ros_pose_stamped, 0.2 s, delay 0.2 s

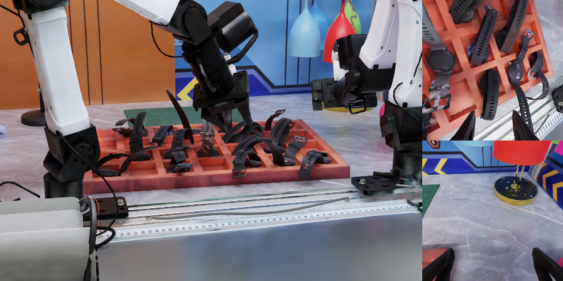R 374 -317 82, 91 -15 -40, -14 -99 4, 96. L 129 -15 111, 29 -44 -85, -38 -87 31, 46. Camera -1071 299 471, 93 -21 -30, -22 -98 0
right_pose: {position: {x: 0.3742, y: -0.3175, z: 0.0817}, orientation: {x: 0.835, y: -0.050, z: 0.545, w: 0.056}}
right_gripper: {position: 0.0964}
left_pose: {position: {x: 0.1286, y: -0.0151, z: 0.1113}, orientation: {x: 0.948, y: -0.163, z: 0.189, w: 0.198}}
left_gripper: {position: 0.0456}

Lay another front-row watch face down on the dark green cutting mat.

right_pose: {position: {x: 0.3742, y: -0.3176, z: 0.0818}, orientation: {x: 0.835, y: -0.050, z: 0.546, w: 0.056}}
left_pose: {position: {x: 0.1307, y: -0.0264, z: 0.1040}, orientation: {x: 0.943, y: -0.171, z: 0.183, w: 0.219}}
left_gripper: {position: 0.0457}
